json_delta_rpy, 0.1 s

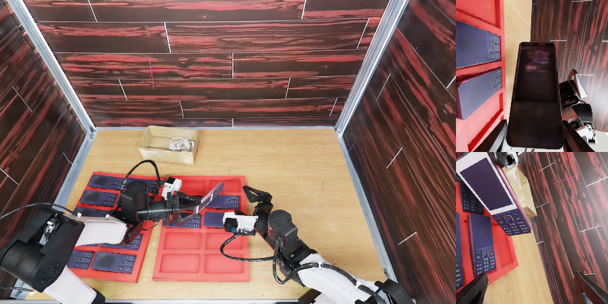R 281 -118 161, 81 54 -20, 39 -26 88, 88. L 276 30 135, 17 -97 -18, 6 -17 98, 54. Camera -109 -79 879, 63 1 -77, 0 -100 -1

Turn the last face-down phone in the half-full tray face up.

{"right": {"position": {"x": -7.4, "y": 17.7, "z": -0.3}, "rotation": {"roll": -0.9, "pitch": -1.1, "yaw": 3.4}, "grip": 1.00}, "left": {"position": {"x": -0.1, "y": 0.0, "z": 0.4}, "rotation": {"roll": -0.5, "pitch": 1.2, "yaw": 0.0}, "grip": 0.14}}
